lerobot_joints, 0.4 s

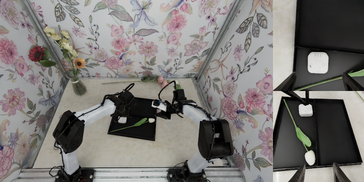R joints 6 95 60 -30 -42 -66, 346 -160 115, 25 69 -68, 97 -22 13, 48. L joints -40 110 84 -48 -12 -36, 348 65 91, 34 0 -94, -3 -100 -1, 82. Camera -104 -22 883, 63 -1 -78, -1 -100 1
{"right_j1.pos": 5.6, "right_j2.pos": 95.4, "right_j3.pos": 59.7, "right_j4.pos": -30.4, "right_j5.pos": -41.8, "right_j6.pos": -65.9, "right_grip.pos": 50, "left_j1.pos": -39.6, "left_j2.pos": 109.8, "left_j3.pos": 84.3, "left_j4.pos": -48.4, "left_j5.pos": -12.2, "left_j6.pos": -36.0, "left_grip.pos": 86}

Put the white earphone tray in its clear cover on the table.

{"right_j1.pos": 13.0, "right_j2.pos": 106.5, "right_j3.pos": 74.7, "right_j4.pos": -51.4, "right_j5.pos": -43.1, "right_j6.pos": -81.6, "right_grip.pos": 45, "left_j1.pos": -39.4, "left_j2.pos": 110.1, "left_j3.pos": 85.6, "left_j4.pos": -50.3, "left_j5.pos": -11.5, "left_j6.pos": -36.8, "left_grip.pos": 86}
